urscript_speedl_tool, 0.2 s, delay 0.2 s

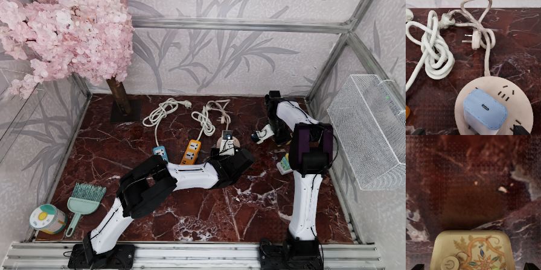R 358 815 565, 38 92 9, -24 1 97, 73. L 101 760 473, 0 44 90, 100 0 0, 63. Camera 854, 2 82 57, 100 -2 0

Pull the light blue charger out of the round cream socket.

speedl(in_tool([0.000, 0.000, 0.000, 0.00, 0.00, 0.00]), a=5) # right
rq_move(51) # right
speedl(in_tool([-0.001, 0.002, 0.000, 0.00, 0.00, 0.00]), a=5) # left
rq_move(92) # left
